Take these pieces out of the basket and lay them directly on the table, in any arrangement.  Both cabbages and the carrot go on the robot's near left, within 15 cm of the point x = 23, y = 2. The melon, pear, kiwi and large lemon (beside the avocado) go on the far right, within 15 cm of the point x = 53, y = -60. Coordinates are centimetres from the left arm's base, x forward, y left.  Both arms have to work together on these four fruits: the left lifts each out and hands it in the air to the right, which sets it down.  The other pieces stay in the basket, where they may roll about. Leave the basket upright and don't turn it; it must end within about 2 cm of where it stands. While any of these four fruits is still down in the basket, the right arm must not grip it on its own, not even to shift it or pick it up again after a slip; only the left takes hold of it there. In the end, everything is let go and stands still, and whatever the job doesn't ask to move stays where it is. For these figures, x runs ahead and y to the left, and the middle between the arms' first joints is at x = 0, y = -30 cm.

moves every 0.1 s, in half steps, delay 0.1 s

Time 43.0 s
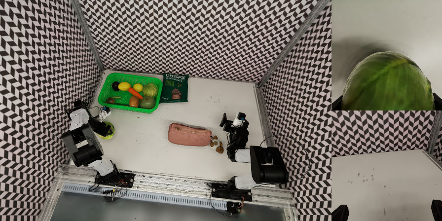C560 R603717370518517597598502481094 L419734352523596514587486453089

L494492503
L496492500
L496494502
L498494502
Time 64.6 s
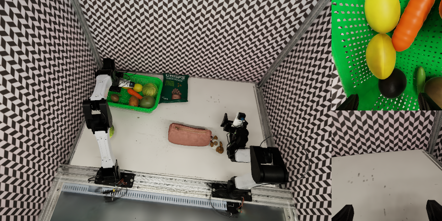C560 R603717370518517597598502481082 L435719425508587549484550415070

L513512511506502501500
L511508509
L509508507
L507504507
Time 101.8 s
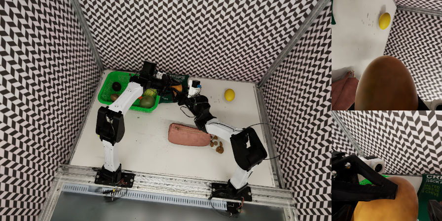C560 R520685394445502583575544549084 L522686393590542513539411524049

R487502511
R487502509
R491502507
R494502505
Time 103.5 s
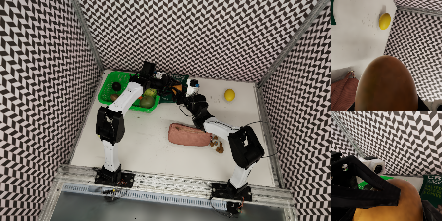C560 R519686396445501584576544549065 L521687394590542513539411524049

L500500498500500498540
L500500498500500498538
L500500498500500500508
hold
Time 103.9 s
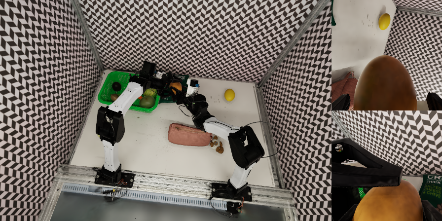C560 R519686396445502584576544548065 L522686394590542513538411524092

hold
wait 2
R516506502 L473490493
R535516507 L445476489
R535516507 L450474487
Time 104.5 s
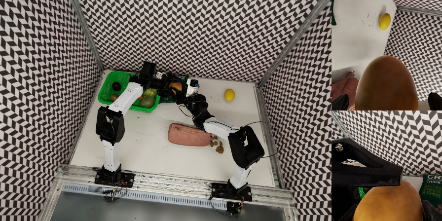C560 R519686396445502584576544548065 L521687394590543513539411525093

R553530509497502494490 L431472493507504509500
R567540511493504489490 L423474496514510519500
R559538508495504488490 L435474494514510519500
R565542512492506481490 L446494503514512523500
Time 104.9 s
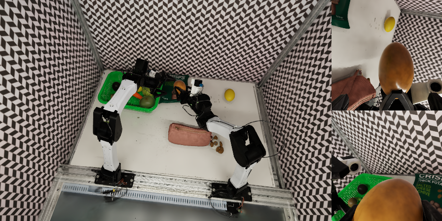C560 R526689399448504585578544545065 L511684395587546515543412522093

R567544511489506475490 L458532504509512531500
R567546509487506473490 L465548510507512533500
R574550513485508469490 L459554514508510537500
R578548514485510467490 L456552518512510539500
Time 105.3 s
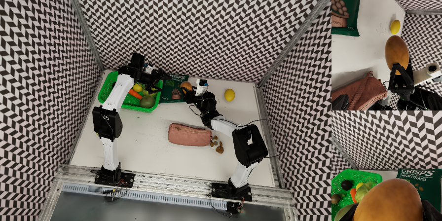C560 R536696403453514587584538539065 L505684397583554514553416512093

R569540511487508469490 L458544518512508537500
R570534515487510469490 L456546520514508539500
R572530519489510467490 L454548521512508539500
R570524521489510469490 L456544520512508537500
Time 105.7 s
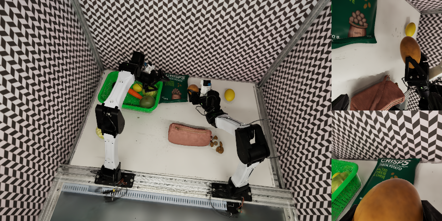C560 R547704405461528588591529531065 L501690401574566515566425503093

R577536523487512467490 L454546523514508539500
R581548524485514465490 L454548523514508539500
R574554521483512468490 L456542520514508537500
R578564520481512468490 L456544524516508537500
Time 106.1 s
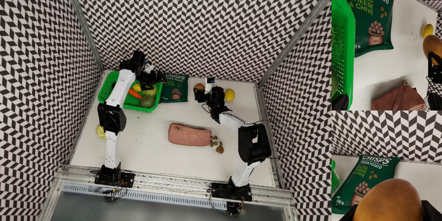C560 R557707409471537588596517524065 L497695405563575519577436495093

R580566520481514466490 L454544527516508539500
R576560521483512468490 L456542526516508537500
R576564521483512468490 L457542528516508537500
R578566520483512468490 L457542528514508539500
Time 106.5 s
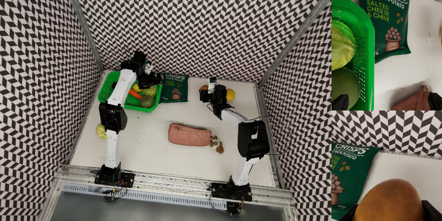C560 R568715413483547587598504517065 L492700408552582523585450487093

R578568520483514468490 L457542528514508539500
R576574517483514470490 L457544532514508541500
R572578515485512469490 L457546530514508541500
R566574514485510473490 L459542532514508539500
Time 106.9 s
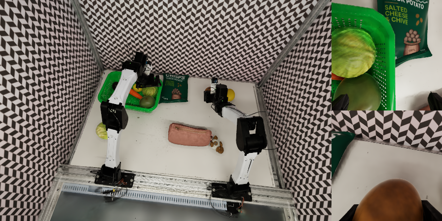C560 R577724417496555584599491511065 L486706412539588527592465481093

R555570511488508479490 L461544532514510539500
R543558508492506483490 L463548530512510537500
R533548505495506486490 L468550525508510535500
R525534506499504490490 L474546519505506530500
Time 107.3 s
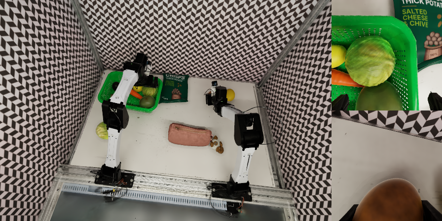C560 R584735418504561579598482508065 L481710416526591533595482475093

R521516508501502494490 L477544514503506526500
R517508504 L481538510500504522500
R516508502 L483536510500504518500
R516510502 L485538508498504516500
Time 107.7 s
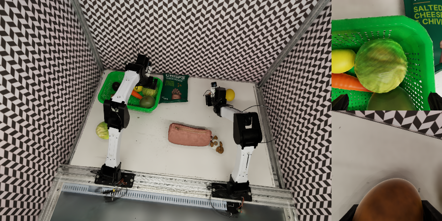C560 R585738419506561579598480508065 L479714418518592534596491472093

R516508502 L486538505498504516500
R516508502 L486538505498502516500
R512508501 L486538503497502514500
R508508499 L490532503497502512500
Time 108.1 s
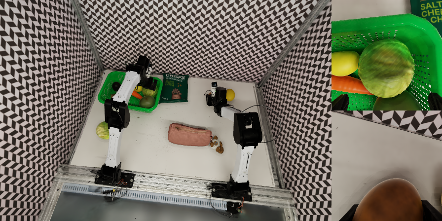C560 R586738419507560580598480507065 L478717420515593535596496471093

R502508498 L492526501497502510500
R500508496 L494520501497502508500
R500508496 L494518499497502508500
R500508496 L494520499497500506500
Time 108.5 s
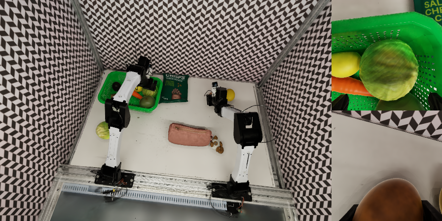C560 R586738419507560580598479507065 L477718420513593535595498470093

R500508496 L494518499497500506500
R500508496 L496518496497500506500
R500508496 L496514496
R500508496 L498508496
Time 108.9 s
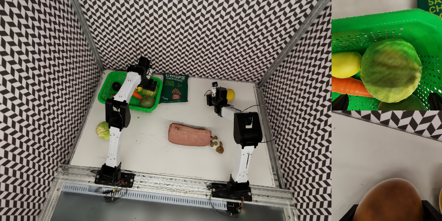C560 R586738419507559580598479507065 L477720420511593535595500470093

R500508496
R500508496
R500506496
R500506496
R500506496
R500506496
R500506496
R500506496
R500506496
R500506496
R500506496
R500506496
R500506496
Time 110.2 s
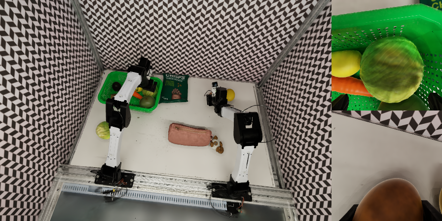C560 R586738419507559580598479507065 L477721420510594534595501470093

R500506496
R500506496
R500506496
R500506496498500500526 L502504504502500496500
R500506498498500500526 L505510506505500491500
R497484486498500500523 L507518511509500487500
R492444485 L514510519513500485500
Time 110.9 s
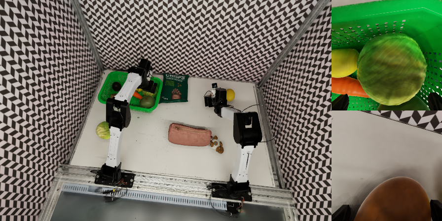C560 R587741418507563577598479508089 L477726418510594531595500470093

R490414479510500501500 L515486531519500484500
R490400477510500501500 L514470539523498486500
R487386487516500500500 L510472537521498488500
R484390502520500500500 L505472528515498490500
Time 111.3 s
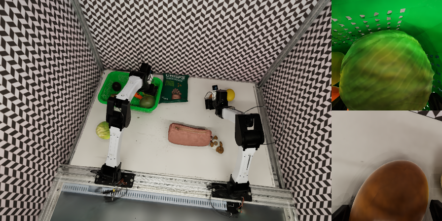C560 R587740412508567574597479508090 L479731419514594532595497469093

R484396504520500502500 L504474524513498493500
R486406503518500502500 L502476522511498493500
R488410501518500502500 L502480522509498493500
R488408503520500502500 L502484520509498493500
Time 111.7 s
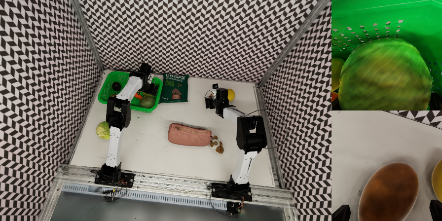C560 R586735410509567574597478509090 L479731421515593534595496468093

R487406507522500504500 L502488520508498495500
R487408509522500504500 L500490520508496495500
R489414511522500504500 L500496520508496495500
R489420513520500504500 L502500522508496495500
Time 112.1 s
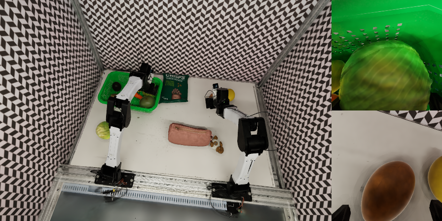C560 R586732408509567574597478509090 L480731421516592535595496468093

R489422515520500504500 L502500520506498495500
R489422515522500504500 L500502518504498496500
R490420517522500504500 L500500516504498496500
R490420519524500504500 L500494516506498495500
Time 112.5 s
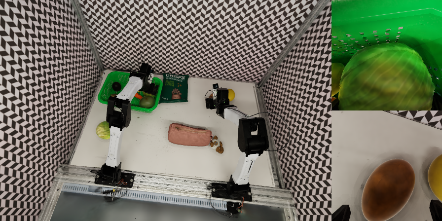C560 R586732408509568573597478509090 L480732422516592536595496468093

R490426519522500504500 L500488516508498495500
R494446517518500502500 L500486516508498495500
R497472512510502503500 L499488514506498495500
R501492508 L499490510
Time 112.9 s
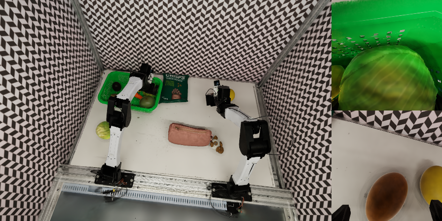C560 R584723409508561579597478507090 L480733423516592536595496468093

R500498504 L501490508
R500498504 L501492506
L500494504
hold
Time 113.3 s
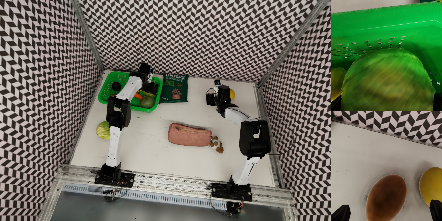C560 R584722410508560579598479506090 L480732424517591538595495469093

hold
hold
hold
hold
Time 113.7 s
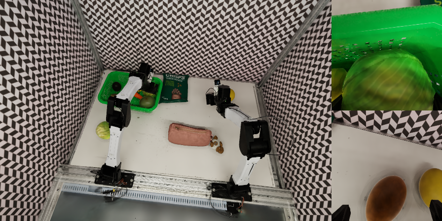C560 R584722410508560580598479506090 L480732424517591538595495469093

R500506500
R500506500
R500506500
R500506500
R500506500
R500506498
R500508498
R500508498
R500508498
R500508498 L500498500500500500460
R500506498 L500498500500500500460
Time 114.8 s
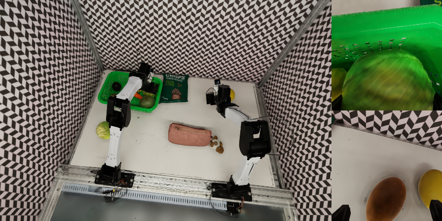C560 R584721410508560580598479506090 L480732424517591538595495469093

R500506498 L500500500500500502460
R500506498 L500498500500500500460
R500506498 L500500500500500500460
R500504498
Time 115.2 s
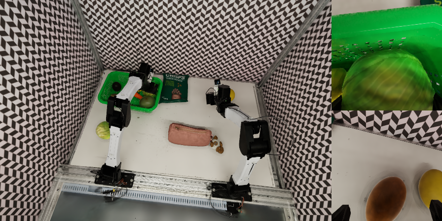C560 R584722410508560580598479506090 L480732424517591538595495469092

R500504498
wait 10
L498478500
L496458500
L492424499
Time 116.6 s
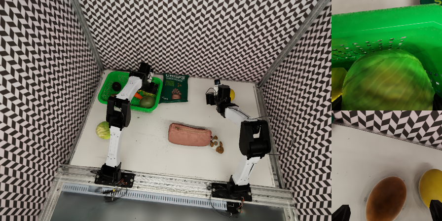C560 R584722410508560580598479506090 L480730424517591538595495469092

L489404495504500500490
L485392475506500499490
L485388453506500499490
L483398427
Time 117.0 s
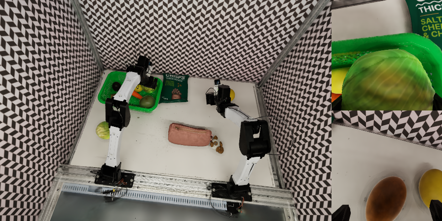C560 R584722410508560580598479506090 L479718425518590541595495470092

L484404415508500497490
L483424407508502497490
L492452440508502497490
L497466446508502497490
